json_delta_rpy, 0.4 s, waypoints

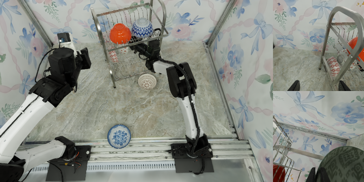R 588 20 210, 58 80 17, 25 2 -97, 8. L 357 206 349, 96 1 -27, 5 -99 12, 53. Camera -105 -19 836, 48 -2 -88, -2 -100 1

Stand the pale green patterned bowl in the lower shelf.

{"right": {"position": {"x": 3.9, "y": 6.8, "z": -31.8}, "rotation": {"roll": -0.8, "pitch": 3.7, "yaw": 0.1}, "grip": 0.00}, "left": {"position": {"x": -0.2, "y": 0.2, "z": 1.2}, "rotation": {"roll": 0.1, "pitch": 0.1, "yaw": -0.2}}}
